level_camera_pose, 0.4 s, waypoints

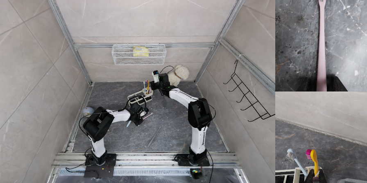R 116 680 677, -43 48 77, 90 11 43, 9. L 14 862 418, 35 91 23, 54 0 -84, 33. Camera 877, 0 76 65, 100 1 0
R529670419457548577590511543009 L503716354535591523554500416033

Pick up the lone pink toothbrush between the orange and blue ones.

R529671420458549576590512543000 L503716354534591523554500416034
